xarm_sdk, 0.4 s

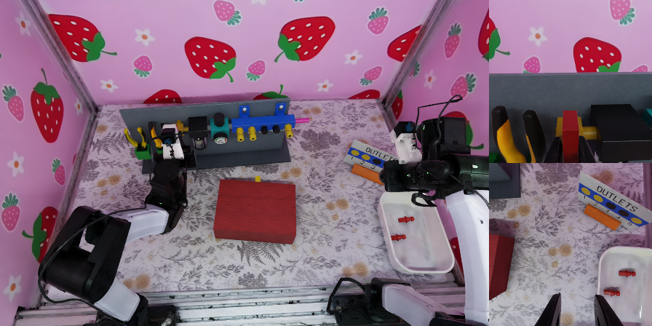R 254 -328 263, 50 -1 -87, -1 -100 0, 32. L 439 197 213, 100 4 0, 4 -100 -1, 13. Camera -90 42 874, 55 -4 -84, -5 -100 1
right.set_servo_cartesian([254.4, -327.8, 263.0, 179.9, -30.1, -0.4])
right.set_gripper_position(288)
left.set_servo_cartesian([439.2, 197.4, 212.7, -101.3, -89.3, -76.2])
left.set_gripper_position(115)

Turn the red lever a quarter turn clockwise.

right.set_servo_cartesian([254.4, -327.8, 263.1, 179.9, -30.1, -0.4])
right.set_gripper_position(295)
left.set_servo_cartesian([439.0, 196.3, 212.7, -106.6, -89.5, -71.1])
left.set_gripper_position(0)
